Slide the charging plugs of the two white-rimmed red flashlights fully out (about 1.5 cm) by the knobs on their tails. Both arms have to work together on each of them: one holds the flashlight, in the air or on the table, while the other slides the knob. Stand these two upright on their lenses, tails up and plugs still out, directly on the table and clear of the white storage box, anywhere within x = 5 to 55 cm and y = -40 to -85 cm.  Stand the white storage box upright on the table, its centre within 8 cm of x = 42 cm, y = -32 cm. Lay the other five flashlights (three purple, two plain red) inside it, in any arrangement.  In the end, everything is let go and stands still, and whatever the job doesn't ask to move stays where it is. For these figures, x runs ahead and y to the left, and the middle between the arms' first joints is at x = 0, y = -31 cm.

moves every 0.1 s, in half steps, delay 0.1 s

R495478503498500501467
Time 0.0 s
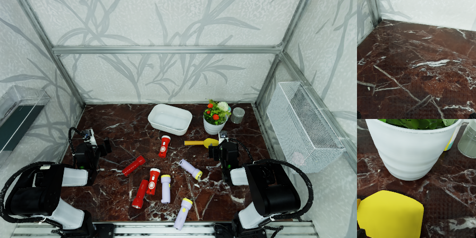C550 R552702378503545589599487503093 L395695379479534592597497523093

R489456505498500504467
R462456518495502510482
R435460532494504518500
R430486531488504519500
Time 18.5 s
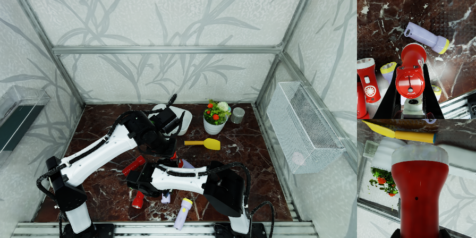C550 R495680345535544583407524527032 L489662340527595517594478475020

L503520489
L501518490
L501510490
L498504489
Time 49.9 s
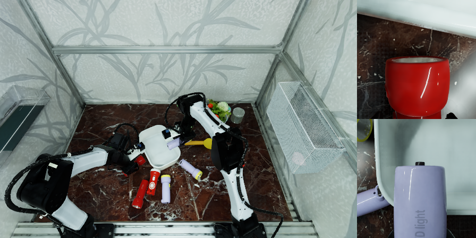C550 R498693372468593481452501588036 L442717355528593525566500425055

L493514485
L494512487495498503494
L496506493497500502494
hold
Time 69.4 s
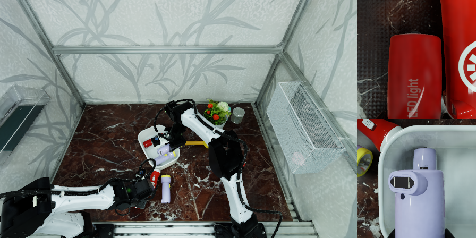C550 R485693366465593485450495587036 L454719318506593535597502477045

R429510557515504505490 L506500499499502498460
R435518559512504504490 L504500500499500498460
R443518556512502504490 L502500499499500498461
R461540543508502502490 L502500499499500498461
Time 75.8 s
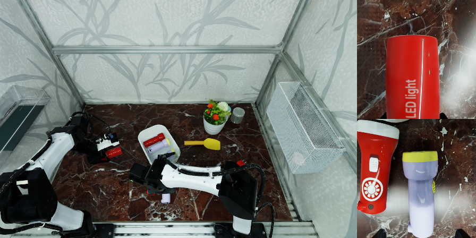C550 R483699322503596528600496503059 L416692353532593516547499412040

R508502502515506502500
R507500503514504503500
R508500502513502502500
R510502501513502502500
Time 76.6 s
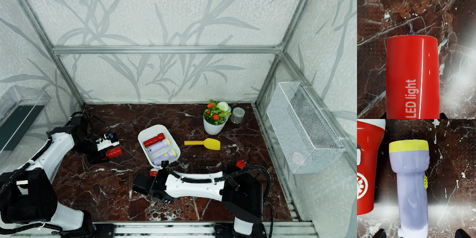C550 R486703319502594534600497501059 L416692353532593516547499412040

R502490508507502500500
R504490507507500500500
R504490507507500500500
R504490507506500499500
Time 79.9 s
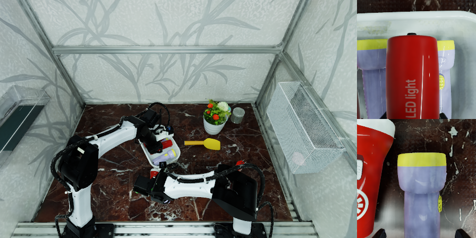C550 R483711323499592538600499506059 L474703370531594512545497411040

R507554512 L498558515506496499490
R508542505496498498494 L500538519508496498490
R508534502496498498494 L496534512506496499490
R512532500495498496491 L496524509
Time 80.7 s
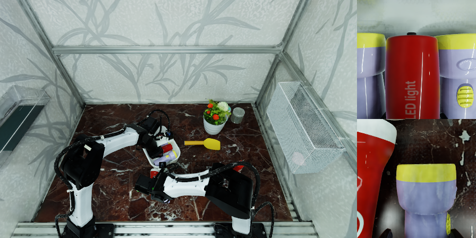C550 R482716325498592538600500507049 L474712370532594515546498411040

R511516498 L497508507
R503506498499500498493 L497506507
R498500501500500500493 L497504507
R498498501500500500460 L498502504501498502514
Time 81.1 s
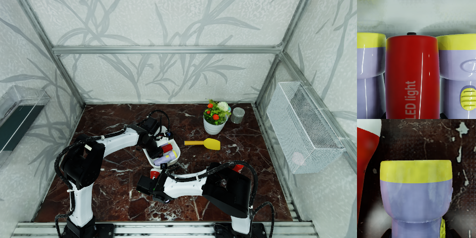C550 R484719325500593537600498507044 L474713371532594515547499412040

R497498502500500500460 L498500504500500500508
R498498501500500500465 L497500502500500500507
R498498501500500500464
R498478501500500500464 L499476498
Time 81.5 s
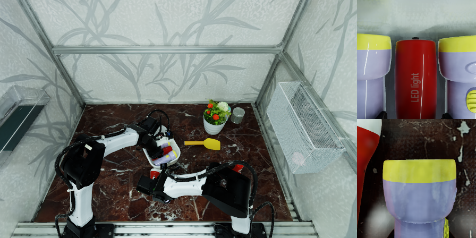C550 R484719324500593537600498507036 L474713371531594516548499412048

R498458501 L501454497
R497422502 L496416498
R496388505 L493382500502498499500
R498370520503514505490 L462370488504492502500
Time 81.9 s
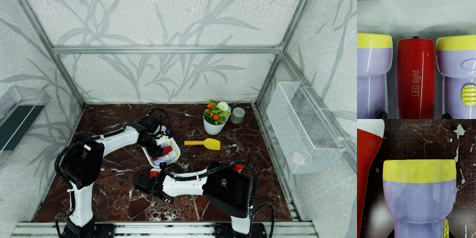C550 R484715325502593536600496507036 L473709372530594515548498412048

R505364535501526506490 L431370475505486504500
R517404543500536504490 L410396464504480507500
R528442542500540500490 L404426458502478508500
R533472534498538497490 L411456451499480510500
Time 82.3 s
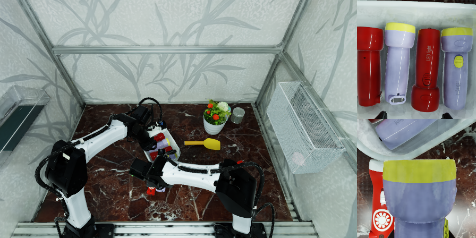C550 R481698331500593537600501496036 L465692371529593521554502416048

R527484533499538498490 L417470448497480511500
R521486539500540500490 L419468451501480509500
R518484541501540502490 L420464453502480508500
R517482543503540501490 L419464451504480507500
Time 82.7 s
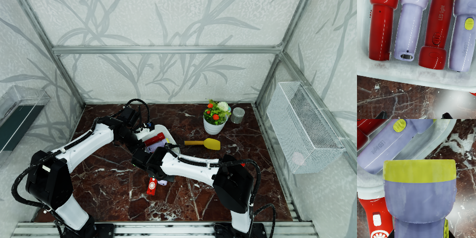C550 R484697337508594534597500477036 L452688364522595523562504422048

R520484544503540501490 L421468447504480507500
R522484540503540501490 L423474444502480508500
R528484546503544501490 L424478441502480508500
R531482551504548500490 L423482439504478510500
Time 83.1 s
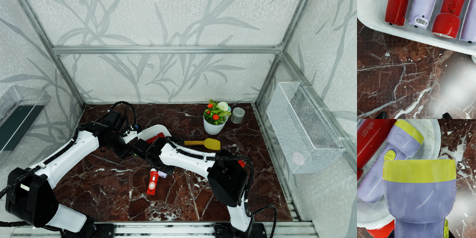C550 R486695345513594532591501459036 L440685358517595527570507429048

R526486538504538500490 L444488450502484508500
R531486540503540498490 L453490458501486506500
R538486543505544497490 L461492463501488506500
R541484552506550499490 L470496469500490504500
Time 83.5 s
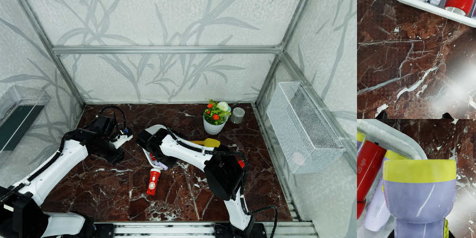C550 R490695352518594529581503441036 L431683351512595530576510436048

R545486550505550497490 L481492476500494504500
R542486538504542495490 L490490487
R535488526504534495490 L494492490
R532488518506528494490 L494492490
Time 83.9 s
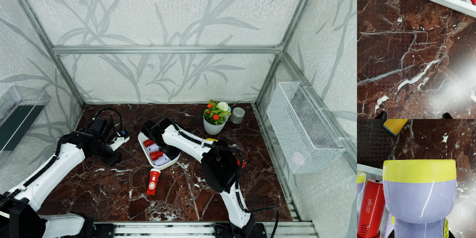C550 R494694361523594525565504425036 L429683349510595530577511438048

R528488516506524494490 L494492490
R527488517506522494490 L495492491
R523488514505518492490 L497494495
R523490511503516493490 L498498497
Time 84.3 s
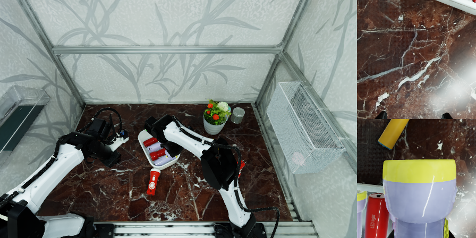C550 R497694364525594523557505418036 L428683348509595530578512438048

R523490511503516493490
R526488512503516493490
R522488510503514493490
R518490506503510493490
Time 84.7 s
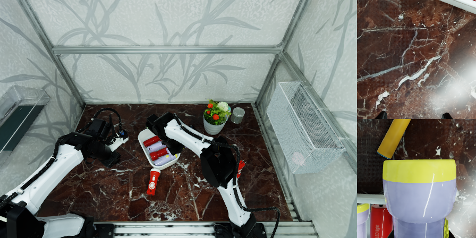C550 R499694366527594522551505414036 L428682348509595530578512438048

R513490499503506493490
R512490497503504493490
R511490498503502493490
R511490498503502493490
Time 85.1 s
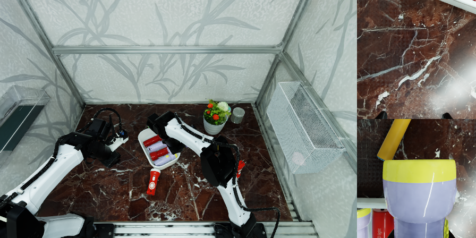C550 R499694366527594521549505413036 L428682348509595530578512438048

R509492499503502493490
R506492499
R503494501
hold
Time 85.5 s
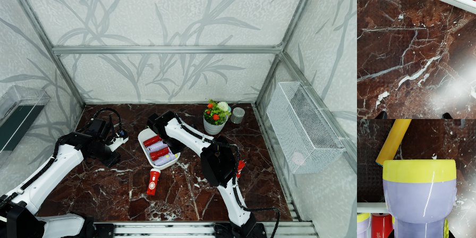C550 R501693366530593522548505412036 L428682348509595530578512438048

hold
hold
hold
hold
R494502501498492501490 L521512496501494502513
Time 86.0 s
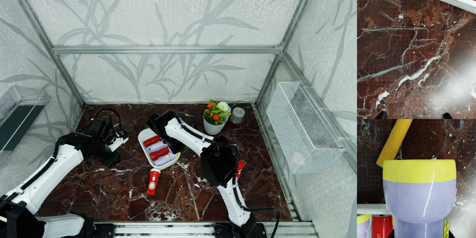C550 R501692366531593522548505412036 L428683348509595530578512438048

R487504506497482502490 L542526493500486504513
R481506507495474503490 L562538486504478507507
R474508511493466504490 L571542485508472509500
R471508511491466505490 L560542491511466510500
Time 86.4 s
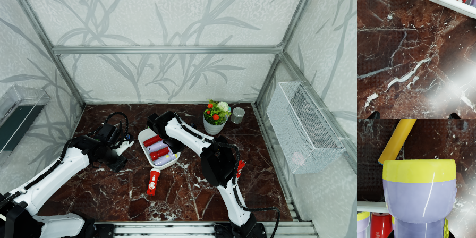C550 R501693367530593523553504415036 L435686344506595530579514441060

R467510511491464505490 L558538491516464507500
R464512510491462508490 L557534489522460505500
R464514510491462508490 L561534484525462503500
R460514511491458508490 L562532479531462500500
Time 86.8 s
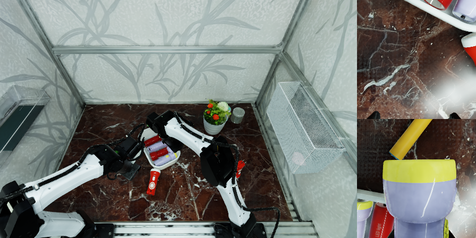C550 R498693368527593524564501423036 L445692340499594534584520449060

R458514512491456508490 L559530473535462495500
R461512512493458507490 L549522477535466493500
R458510512494456509490 L548516475538466486500
R454510514494454509490 L551514471541468482500
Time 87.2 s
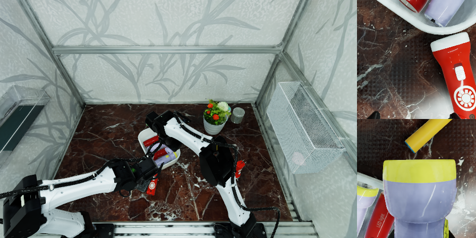C550 R495694370522594525578499438036 L457698332495588547589525463060

R458508512496460509490 L538510477536472485500
R454510514496456509490 L535508476533476482500
R453510515496450509490 L530504477534478479500
R447510516495444508490 L525504475531482481500
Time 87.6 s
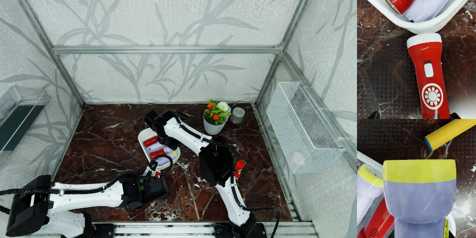C550 R492694371516595526588498453036 L464700326498581559594521474060

R443510518498442508490 L523504476527486483500
R442508519499440510490 L510500494522486489500
R442506517501440509490 L502498503516490495500
R440502518502438511490 L496498509512492500500
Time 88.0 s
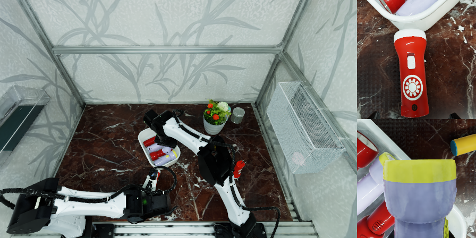C550 R488696373511596527596497473036 L468701321503575566597514479060

R439502519504438510490 L494500509509496504500
R437502520504438510490 L493502507509498506500
R435500521506438510490 L493502507507498507500
R435498521508438509490 L493502504507498507500
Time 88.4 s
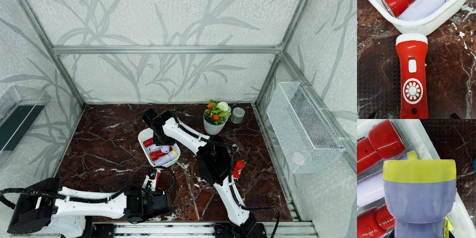C550 R483696375503596528600496500036 L468700321503574568598512483060

R437496520509436511490 L497500502503500505500
R437498520511436510490
R434502519512436512490
R447530513510450513490
